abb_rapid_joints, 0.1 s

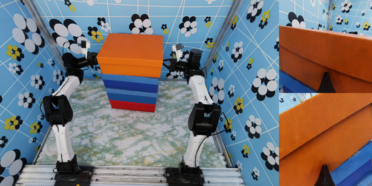R joints -4 115 111 -8 -67 15, 530 -187 376, 44 89 -8, 78 -43 -45, 0. L joints 2 128 116 43 72 -36, 554 165 402, 31 -94 15, -95 -29 13, 0. Camera -120 -68 873, 64 2 -77, 2 -100 -1
T_ROB_R: MoveAbsJ [-4.1,115.4,111.0,-7.8,-67.4,15.0], vmax, fine, tool0;
T_ROB_R: g_MoveTo 0.0;
T_ROB_L: MoveAbsJ [2.3,128.1,115.6,43.2,71.7,-36.4], vmax, fine, tool0;
T_ROB_L: g_MoveTo 0.0;

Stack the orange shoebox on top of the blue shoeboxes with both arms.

T_ROB_R: MoveAbsJ [-4.7,114.6,111.7,-9.2,-69.0,14.1], vmax, fine, tool0;
T_ROB_L: MoveAbsJ [3.4,131.1,118.3,42.9,73.3,-38.7], vmax, fine, tool0;
T_ROB_L: g_MoveTo 0.3;
